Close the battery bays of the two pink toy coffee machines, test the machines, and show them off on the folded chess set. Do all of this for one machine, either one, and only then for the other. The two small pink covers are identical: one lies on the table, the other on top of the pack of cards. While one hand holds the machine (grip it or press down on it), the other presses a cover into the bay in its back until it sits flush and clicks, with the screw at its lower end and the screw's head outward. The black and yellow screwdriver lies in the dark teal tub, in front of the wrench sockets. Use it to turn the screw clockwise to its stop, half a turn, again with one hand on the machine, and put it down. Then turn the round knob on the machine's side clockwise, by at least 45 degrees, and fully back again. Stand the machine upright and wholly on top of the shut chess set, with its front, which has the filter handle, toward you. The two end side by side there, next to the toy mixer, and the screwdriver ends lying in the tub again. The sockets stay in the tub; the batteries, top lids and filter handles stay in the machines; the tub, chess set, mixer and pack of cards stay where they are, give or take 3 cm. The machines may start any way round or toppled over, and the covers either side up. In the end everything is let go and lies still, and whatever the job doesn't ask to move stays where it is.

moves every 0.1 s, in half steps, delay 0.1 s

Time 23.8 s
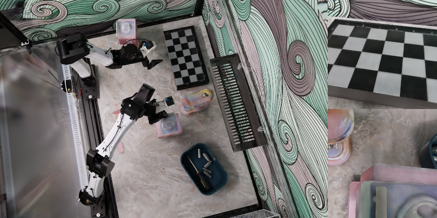C576 R505805314567574494522472407007 L495826404587535534537498407093

R499518480480504501493
R497518480482504501493
R497516480484504502493
R497516480486502502493
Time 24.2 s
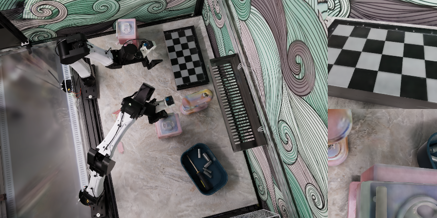C576 R505806314568573492521470407007 L495826404587535534537498407093

R497514482488500504493
R496512486490500503493
R497510490494500503493
R499508494
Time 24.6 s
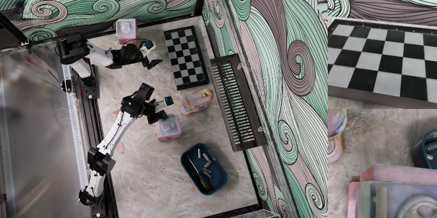C576 R505806313568572489520467408007 L495826404587535534537498407093

R499508496
R499508496
R499508496
R499508496
R501508496
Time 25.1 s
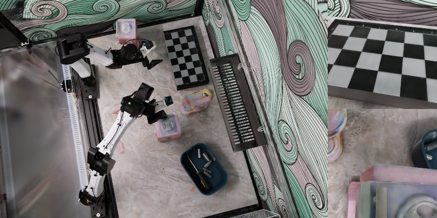C576 R504806313569572488520466408007 L495826404587535534537498407093

R501506494
R501506494
R501506494499500504515
R501506496499500504515
R499506496501500504512
R498508502505500505500
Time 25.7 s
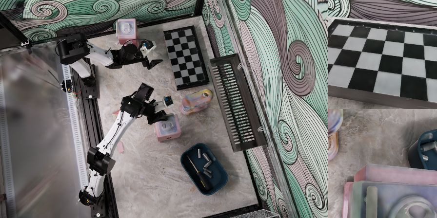C576 R504806313569571487520463409021 L495826404587535534537498407093

R498508502505500505500
R498508502505500505500
R498508502503500506500
R498508502505500505500
R498502502505500505500
R498496502505500505500
R490484503505500505500
R481472505505500505500
R470452513508500501500
